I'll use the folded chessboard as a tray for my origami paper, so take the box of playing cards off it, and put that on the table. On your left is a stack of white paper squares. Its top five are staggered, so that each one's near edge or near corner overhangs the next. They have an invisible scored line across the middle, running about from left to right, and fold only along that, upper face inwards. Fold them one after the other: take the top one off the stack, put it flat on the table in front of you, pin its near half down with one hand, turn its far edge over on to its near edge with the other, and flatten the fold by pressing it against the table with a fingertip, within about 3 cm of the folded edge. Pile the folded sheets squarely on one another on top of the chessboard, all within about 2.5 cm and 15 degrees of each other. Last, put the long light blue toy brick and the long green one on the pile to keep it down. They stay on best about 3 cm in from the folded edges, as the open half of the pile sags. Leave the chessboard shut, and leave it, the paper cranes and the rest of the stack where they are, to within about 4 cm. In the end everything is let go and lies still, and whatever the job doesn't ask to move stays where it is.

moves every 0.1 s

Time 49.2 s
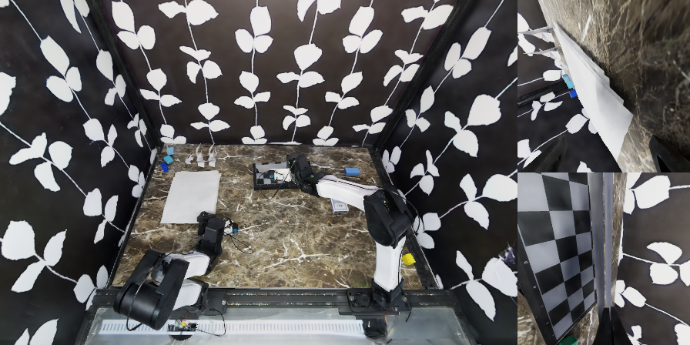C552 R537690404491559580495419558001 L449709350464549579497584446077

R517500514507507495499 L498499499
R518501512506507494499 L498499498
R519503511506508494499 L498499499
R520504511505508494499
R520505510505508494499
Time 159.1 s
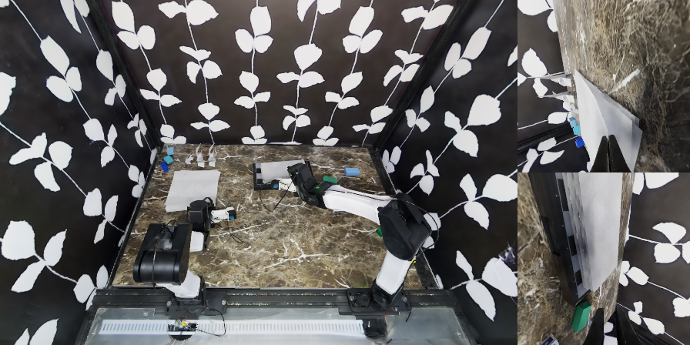C552 R544688390502561579494421561013 L453707370500551586499586449001

R504483472479504506505 L505460499
R503486474481503507500 L505464495
R505495472480503506519 L506468492495499500500
R506501471479503506518 L506472490493498500500
R505501474481503506510 L505475490492498500500
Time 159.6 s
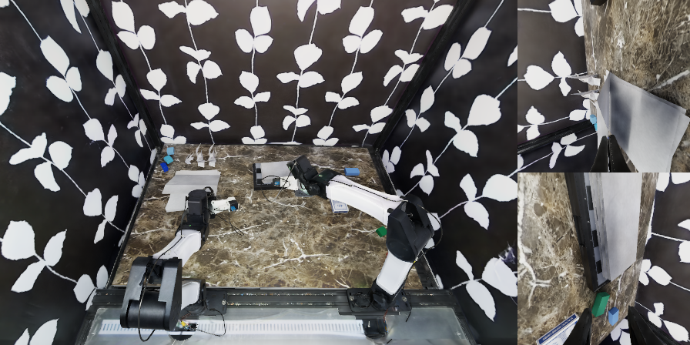C552 R545685383502575566500434575034 L456690371501547588498588453001

R504500477481503506518 L504472490494498500500
R504502478482503506518 L502474490494498500500
R504504480483503505510 L503477490494498500500
R505508483484503504500 L502480492495498500500
R506510481482504504518 L500489493496498500500
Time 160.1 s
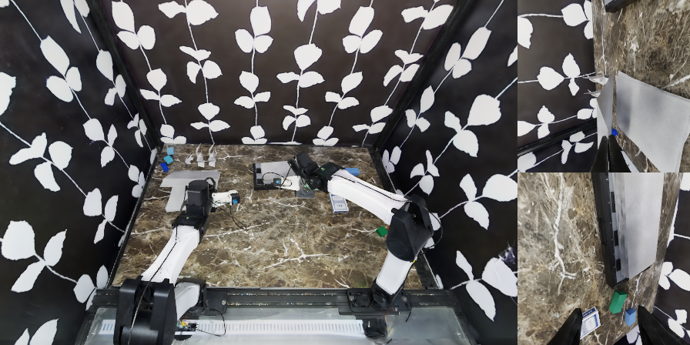C552 R544684376499586551504449586056 L459677370502549587498587451001

R505510481481504504518 L498497493496498500500
R505508480481504504510 L498500494497498500500
R505506484485503504500 L499497496
R505506484486503503518 L499494497
R505505485487503503518 L499493498
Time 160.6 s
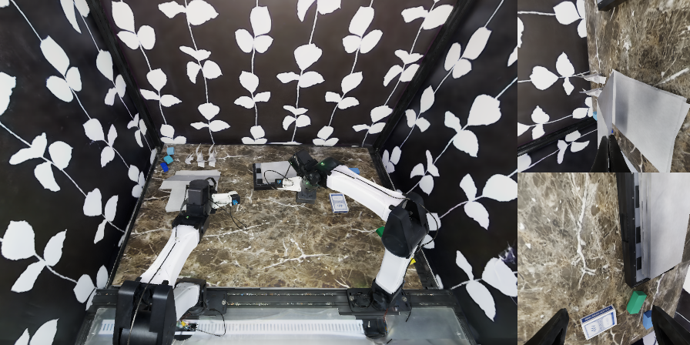C552 R545687372498593537507463593082 L458679368500553585498585447001

R504505486487503503510 L499492499
R504505486486503504500 L500494500
R504504486486503504500 L500497500
R503503488489503503500
R503502490492502502500
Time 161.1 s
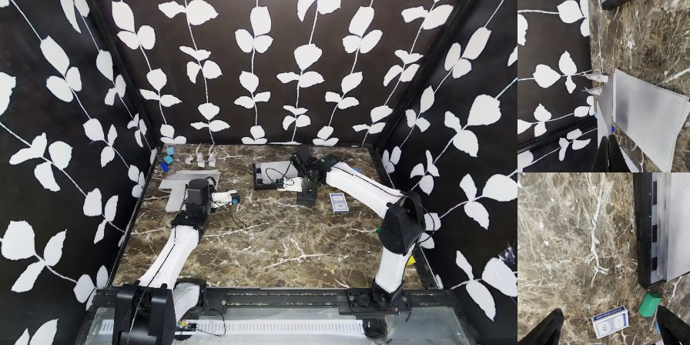C552 R546688369497596528510473596087 L458677368500552585498585448001

R502501492494502502500
R502501494495502502500
R502500495495502502500
R502500495495501502500
R502500497496501501500
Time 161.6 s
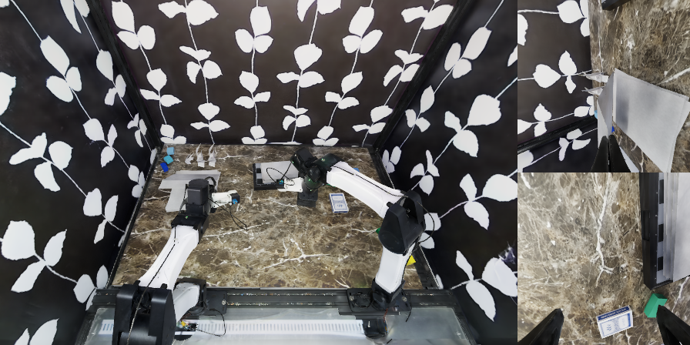C552 R546688368496597524511476597087 L458677368500552585498585448001

R502500498
hold
hold
hold
hold
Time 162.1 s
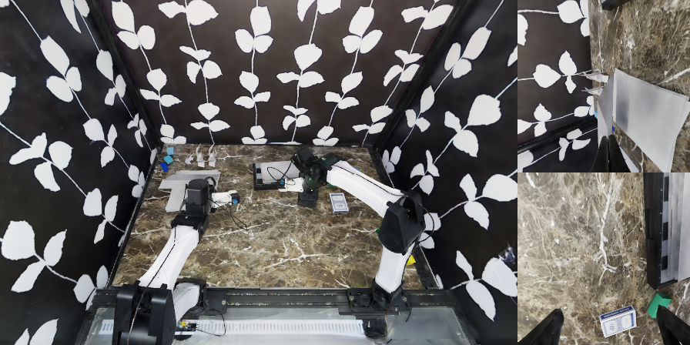C552 R546688367496597522511479597087 L458677368500552585499585448001

hold
L514501495
L528501489500501500500
L539503484
L526506486
L521510485497497500500
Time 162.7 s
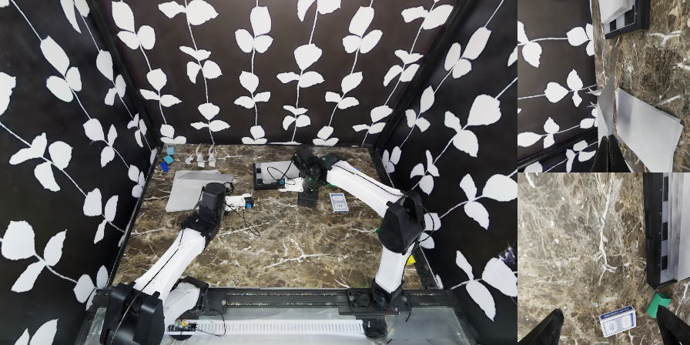C552 R546688367496597522511479597087 L471675365506550587496587451001

L522513484496496501500
L530512481497497501500
L523511485497497501500
L520511487497495501500
L522510488497494501500
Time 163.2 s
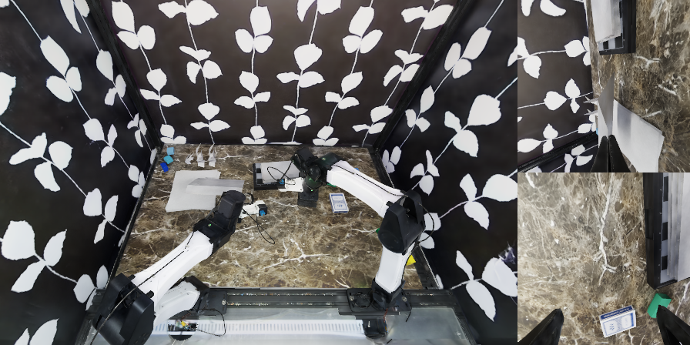C552 R546688367496597522511479597087 L483676359507551586495586449001

L532509486498496501500
L524506489498496501500
L521506490499495501500
L523505489499495502500
L531506486499496502500
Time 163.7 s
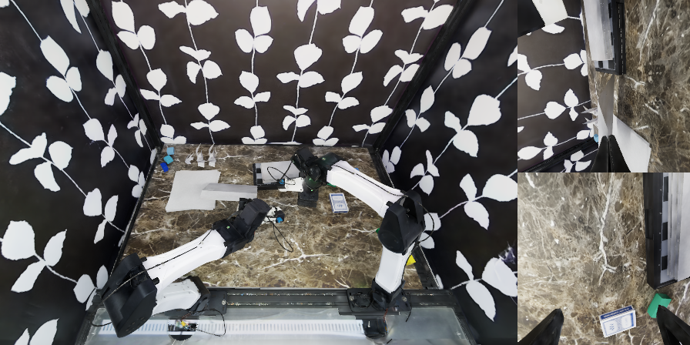C552 R546688367496597522511479597087 L499677353509552585494585448001

L524506489499497502500
L522507490499496502500
L524507489499496502500
L532507487499496502500
L525507489499497502500
